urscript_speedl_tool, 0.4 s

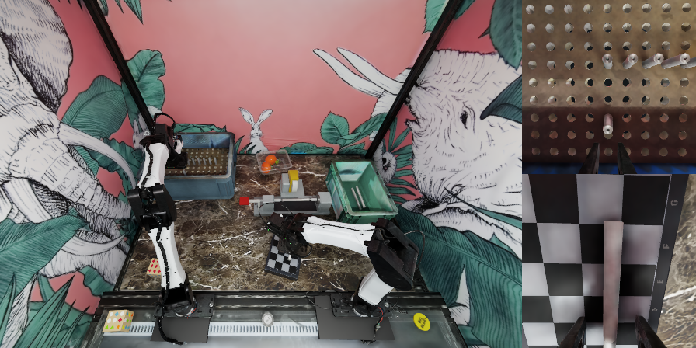R 120 827 302, 5 99 13, 96 -1 -27, 43. L -360 714 637, -2 92 38, 100 1 2, 17. Camera 879, 0 77 64, 100 0 0

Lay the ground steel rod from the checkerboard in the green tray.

speedl(in_tool([0.000, 0.000, 0.000, 0.00, 0.01, -0.01]), a=5) # right
rq_move(255) # right
speedl(in_tool([0.000, 0.000, 0.000, 0.00, 0.00, 0.00]), a=5) # left
rq_move(207) # left
